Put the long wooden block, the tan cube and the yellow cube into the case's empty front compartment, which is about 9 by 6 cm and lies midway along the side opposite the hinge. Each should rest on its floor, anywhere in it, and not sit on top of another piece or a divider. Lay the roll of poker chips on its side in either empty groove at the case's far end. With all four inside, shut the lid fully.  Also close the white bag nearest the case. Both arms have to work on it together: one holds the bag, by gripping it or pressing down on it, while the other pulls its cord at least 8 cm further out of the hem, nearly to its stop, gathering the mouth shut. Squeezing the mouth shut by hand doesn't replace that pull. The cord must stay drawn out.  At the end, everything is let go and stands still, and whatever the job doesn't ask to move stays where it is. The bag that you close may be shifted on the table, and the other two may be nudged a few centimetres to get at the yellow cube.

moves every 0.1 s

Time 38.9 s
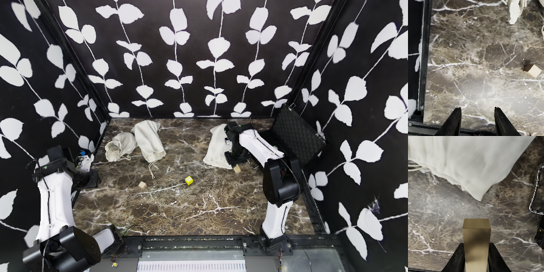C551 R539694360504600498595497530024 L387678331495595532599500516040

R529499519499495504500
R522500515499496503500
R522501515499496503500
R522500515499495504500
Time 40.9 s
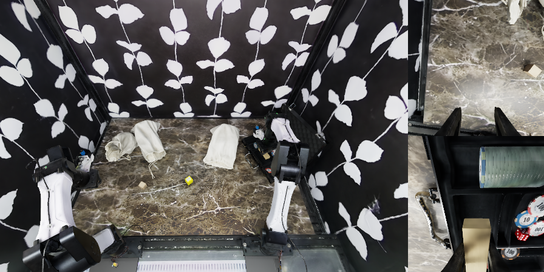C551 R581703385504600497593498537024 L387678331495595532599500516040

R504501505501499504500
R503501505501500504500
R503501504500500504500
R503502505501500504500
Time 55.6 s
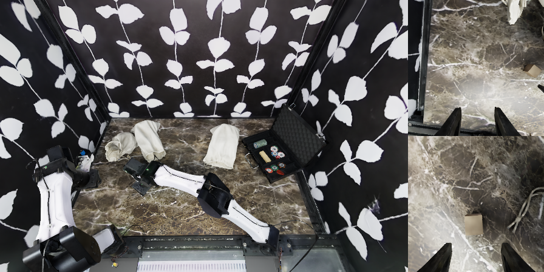C551 R429705341462589524553500585057 L387678331495595532599500516040

R499498501
R500498501
hold
hold
R496506502501499501500
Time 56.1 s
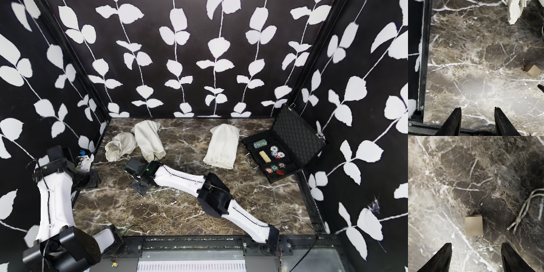C551 R428705341462589525553500585057 L387678331495595532599500516040

R492512503501498501500
R490517504501497501500
R491521504500496500500
R492520503500496500500
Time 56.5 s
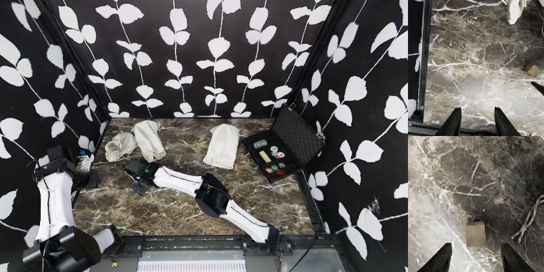C551 R426708342460588525553500585057 L387678331495595532599500516040

R493514503501497500500
R494509504
R494508505
R495510505
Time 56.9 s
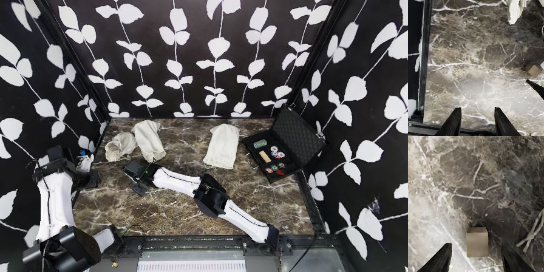C551 R424710342459588524551500586057 L387678331495595532599500516040

R495512505
R498511503
R499508503
R501506502500499499495
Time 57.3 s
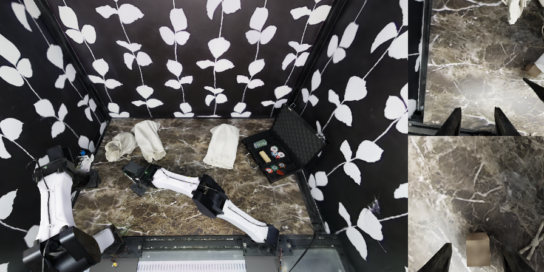C551 R423712343459588524551500586056 L387678331495595532599500516040

R501505502500499499495
R501506502500499499490
R501506502500499499490
R501506502500499499490
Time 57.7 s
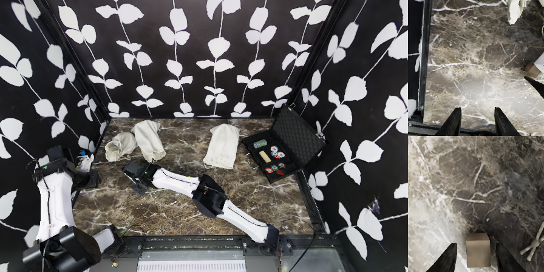C551 R423712343459588524551500586044 L387678331495595532599500516040

R501505501500499499490
R500502501500499500490
R499499500500500500490
R499498500500500500490
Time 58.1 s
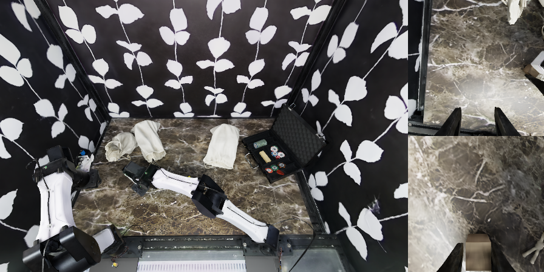C551 R423714342459588524550500587030 L387678331495595532599500516040

R500499500500500500490
R502501500500500499490
R503502499499500499495
R502501499499500499495
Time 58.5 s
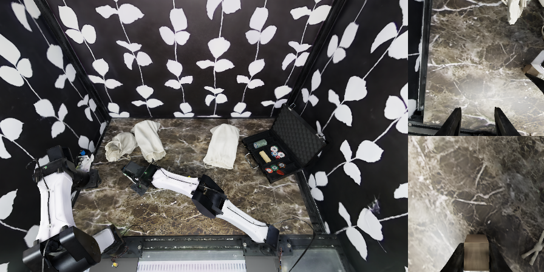C551 R422713343458588524550500587025 L387678331495595532599500516040

R502502499499500499495
R502501499500500499505
R502501499
R502501500
R502501500
R502501500
R502501499
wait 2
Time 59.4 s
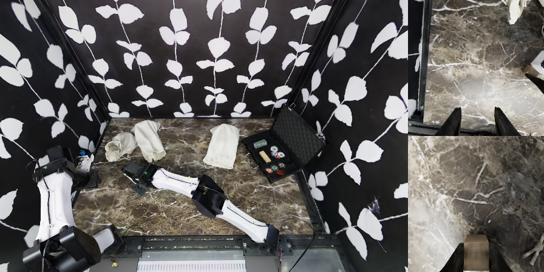C551 R423713343458588524550500587025 L387678331495595532599500516040

hold
hold
hold
R505478500501500503500
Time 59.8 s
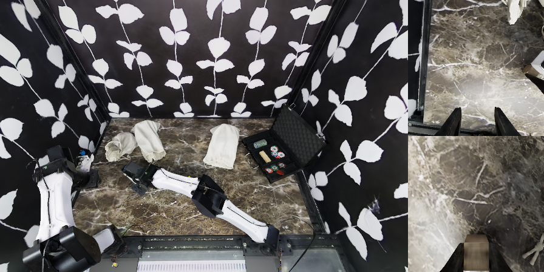C551 R423714343458588524550500587025 L387678331495595532599500516040

R509456501503501507500
R523455503502501506500
R527453509503502508500
R528455515504503510500
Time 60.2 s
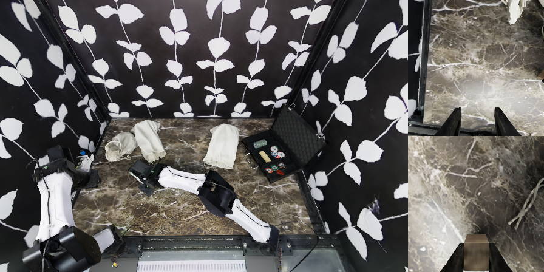C551 R433710341462590522550500586025 L387678331495595532599500516040

R515462515505502510500
R514467513505501509500
R517470512505501509500
R527471509504501508500
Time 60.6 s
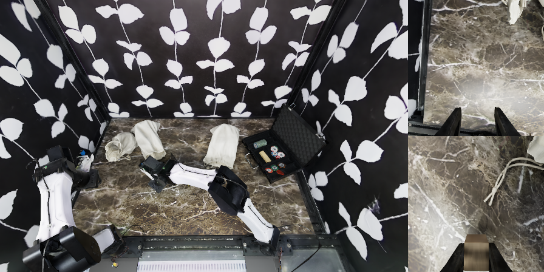C551 R446707343463590524553499585025 L387678331495595532599500516040

R516468510504501509500
R515465515505501510500
R517468514505501509500
R527472511504501507500
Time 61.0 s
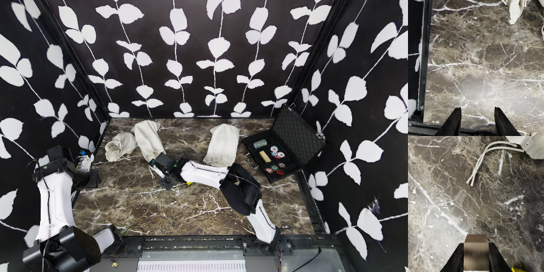C551 R457704345463590525555500583025 L387678331495595532599500516040

R517473511504500507500
R517472512504500508500
R520472511504500508500
R529474510504501506500
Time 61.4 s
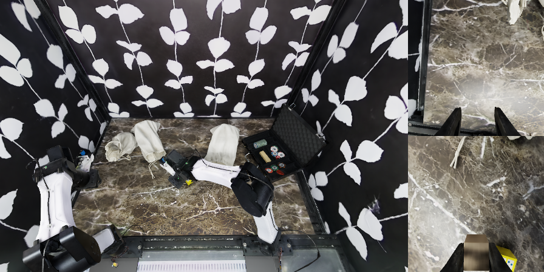C551 R468703347464590525557500582025 L387678331495595532599500516040

R519474511504500506500
R519473512505500507500
R522476511504500506500
R531478509503500505500
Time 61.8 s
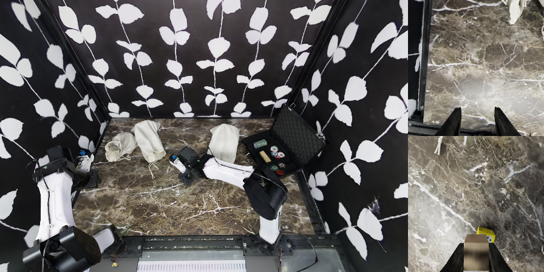C551 R479700349464590526559500581025 L387678331495595532599500516040

R521477510504500505500
R522478509504500505500
R525480508503500504500
R533481507502500504500
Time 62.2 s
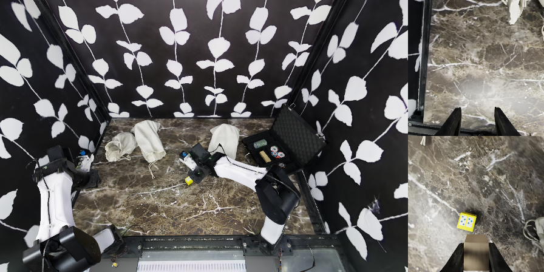C551 R490698351464589527561500580025 L387678331495595532599500516040

R524481508503500504500
R525482508503499503500
R526484507502499503500
R534486507501499503500
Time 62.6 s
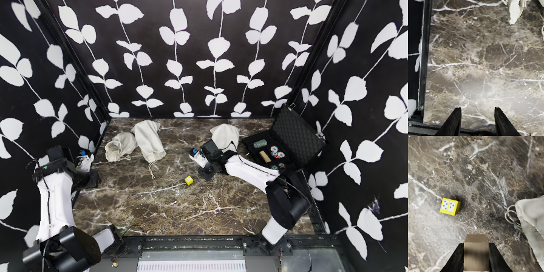C551 R501696353464589528562500578025 L387678331495595532599500516040

R526485508502499503500
R525486508503500503500
R526487508503501503500
R534489509502503503500
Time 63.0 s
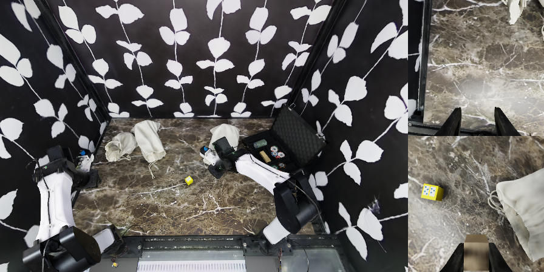C551 R512696356466589529565501576025 L387678331495595532599500516040

R526487510503503503500
R524488511503503503500
R526490511503503503500
R533491512502504503500
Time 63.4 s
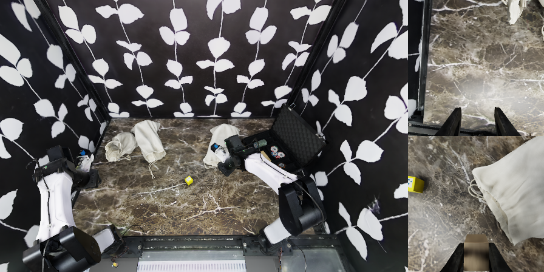C551 R523696359468589531571501571025 L387678331495595532599500516040

R526490511503504503500
R524490511503503503500
R525491512503503503500
R533491515503505503500
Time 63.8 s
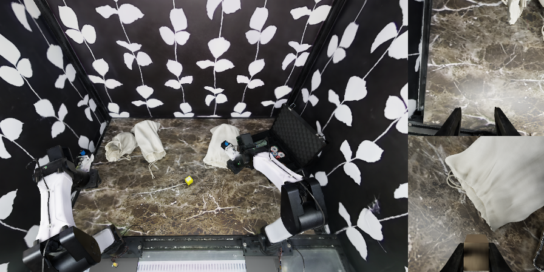C551 R534696362470589533576501565025 L387678331495595532599500516040

R526491513504504502500
R524493512503503502500
R526494512503503502500
R533494515503504502500
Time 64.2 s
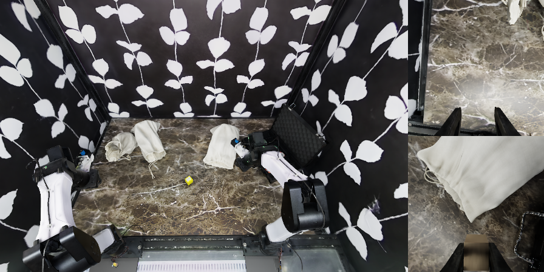C551 R545696366472589537580501560026 L387678331495595532599500516040

R527495514502503502500
R525496515502503502500
R527495517503503502500
R533492521504505502500
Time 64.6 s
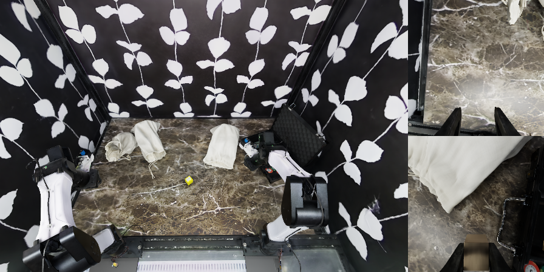C551 R556699367475590537584502554026 L387678331495595532599500516040

R526489521504504502500
R526490522505504502500
R528493522505504502500
R532495523504505502500
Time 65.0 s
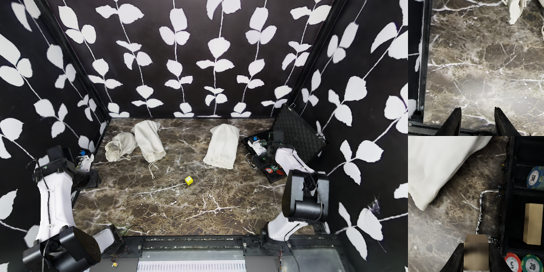C551 R567700371477590538588502547026 L387678331495595532599500516040

R528494522505505501500
R522493523506503501500
R518494522506501501500
R517494524506501501500
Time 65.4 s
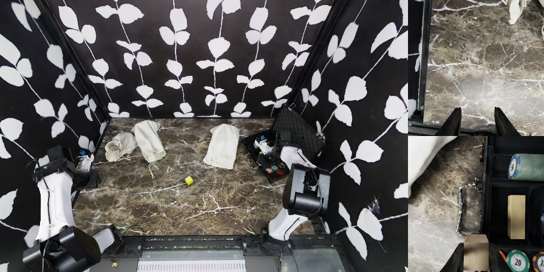C551 R574702373479590538591503542026 L387678331495595532599500516040

R517494523506501501500
R514492521507500501500
R511491520507500501500
R509491519506500501500
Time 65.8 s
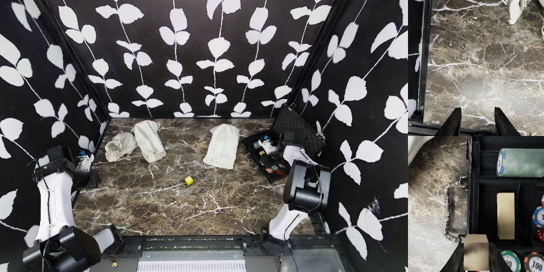C551 R578704375480590539591503540026 L387678331495595532599500516040

R509491520506500500500
R509491520506500500500
R510492519506500500500
R508491518506500501500
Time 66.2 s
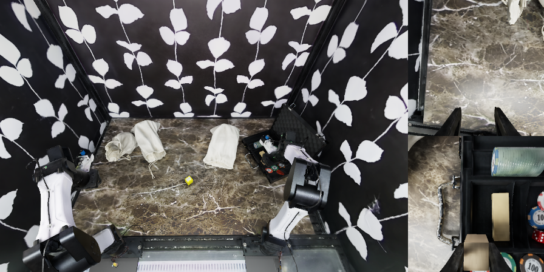C551 R581705376481590539592503539026 L387678331495595532599500516040

R506490517506499501500
R503488516506499501500
R502488516506499500500
R502488516506499500500
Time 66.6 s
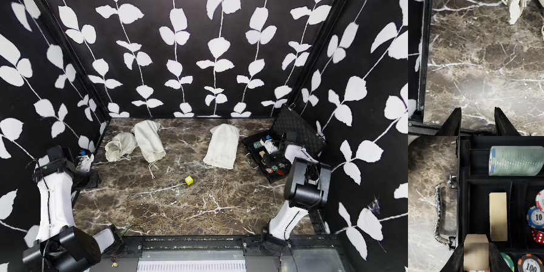C551 R581705376480590540592503539026 L387678331495595532599500516040

R502488516506499500500
R501490513505499501500
R500494508503499501500
R499499503
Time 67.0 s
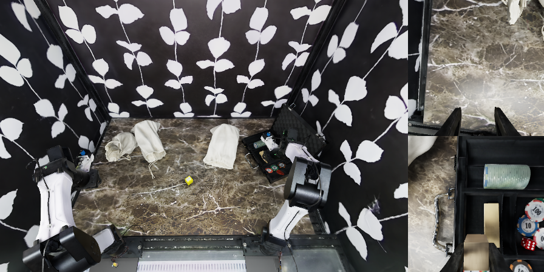C551 R582702380480588544592501540026 L387678331495595532599500516040

hold
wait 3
R501504500
R501509501500501500500
R500514501
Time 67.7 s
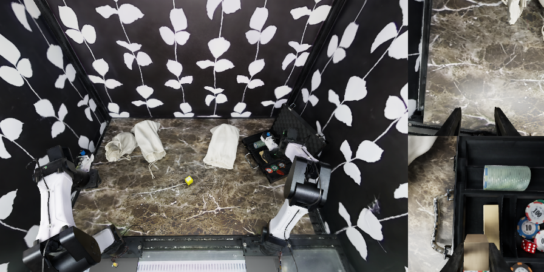C551 R582703381479587544591501540026 L387678331495595532599500516040

R499517500
R498515497
R498512495
R498508495
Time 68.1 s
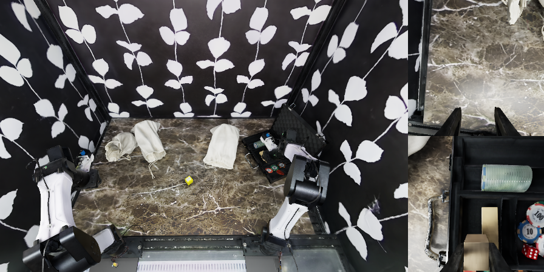C551 R582705382480587545591500540026 L387678331495595532599500516040

R498507495
R492507492
R488508490
R489506490
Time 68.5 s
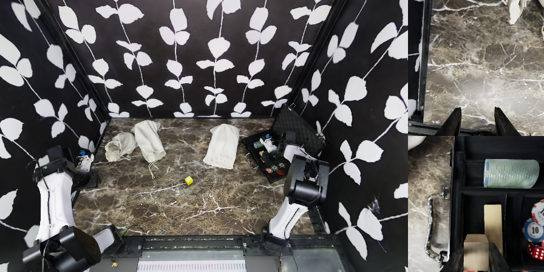C551 R582707381479587544592501540026 L387678331495595532599500516040

R492501494
R496496498
R498498498
R498501498
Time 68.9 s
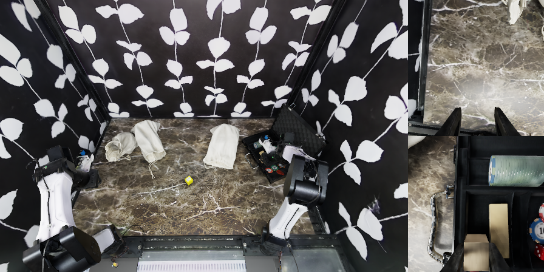C551 R580709380479588543592502540026 L387678331495595532599500516040

R498504498
R498504498
R498503498
R498502497
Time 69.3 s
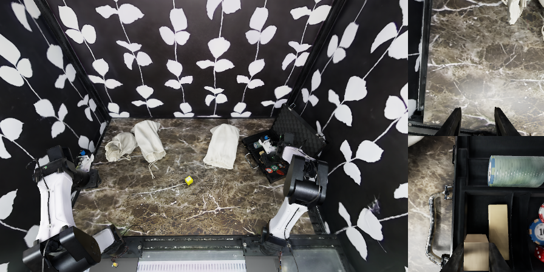C551 R580709380479587544592502540026 L387678331495595532599500516040

R500502498
R503502498
R503502498
R502502498
R501502499
R501502499
R501502499
R501502499
R501502499
hold
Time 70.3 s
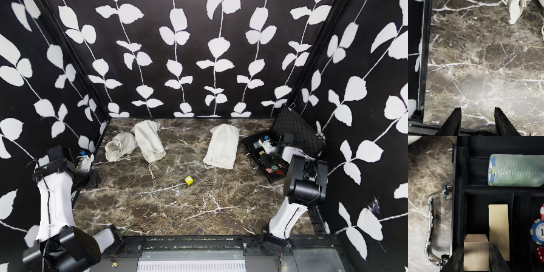C551 R580710380479587544592502540026 L387678331495595532599500516040

hold
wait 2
R501500499500501499514
R501500499500501499511
R500499499500501500507
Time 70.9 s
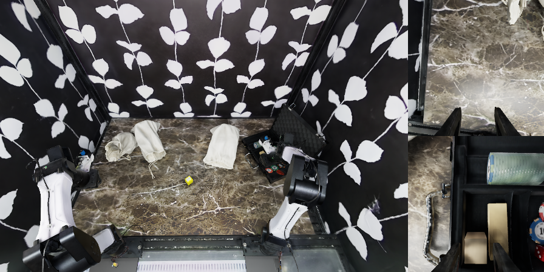C551 R581710380480588544592501540037 L387678331495595532599500516040

R500499499
hold
hold
R495477498499500500500
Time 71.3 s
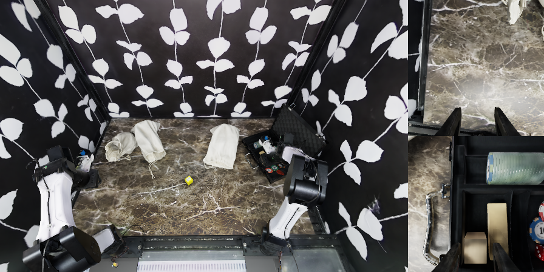C551 R581710380480588544592501539037 L387678331495595532599500516040

R492455497498501500500
R479453494497499499500
R465460491497497498500
R455479484493496498500
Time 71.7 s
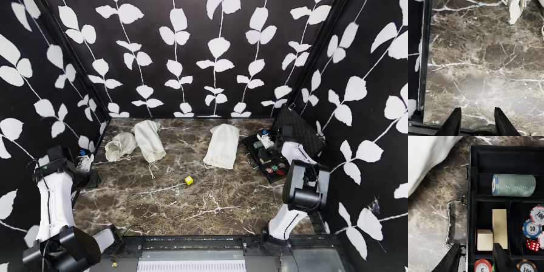C551 R576698380481588544592500540037 L387678331495595532599500516040

R467493484492498499500
R471495484492499499508
R470491485494500498508
R464487485494499497500
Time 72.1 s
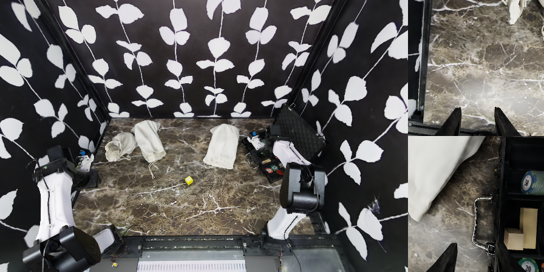C551 R563698375480592533590503544044 L387678331495595532599500516040

R469487489496498498500
R471487489496499498500
R470487490496499498500
R464484489496499497500
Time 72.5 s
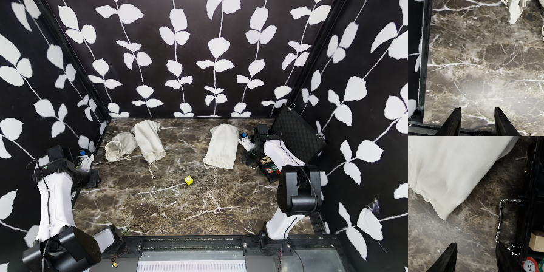C551 R552697371481595527588504547044 L387678331495595532599500516040

R470484492497498498500
R472486491497499498508
R470488489496500498508
R464489487495499497500
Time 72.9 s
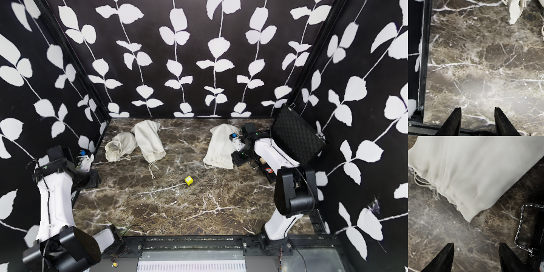C551 R543695368482596523587505549051 L387678331495595532599500516040

R469491490496498498500
R471495490495499497500
R470501489493500496500
R464503487493499495500
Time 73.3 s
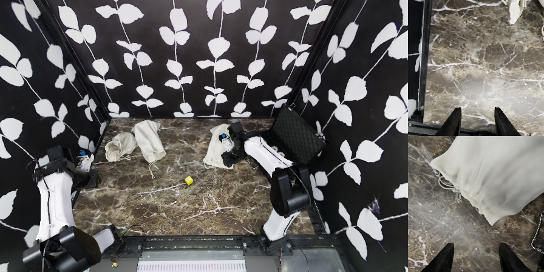C551 R529693364483597518584505553052 L387678331495595532599500516040

R471501489494499496500
R473502489495500496505
R471503490495500495505
R464505489495499494500
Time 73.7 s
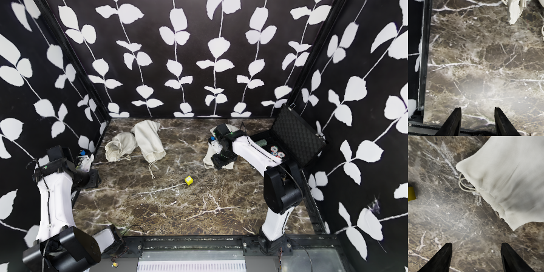C551 R518694361486598513583504556056 L387678331495595532599500516040

R471504490495499495500
R473504489495500494500
R472504489495500494500
R466506489495500493500
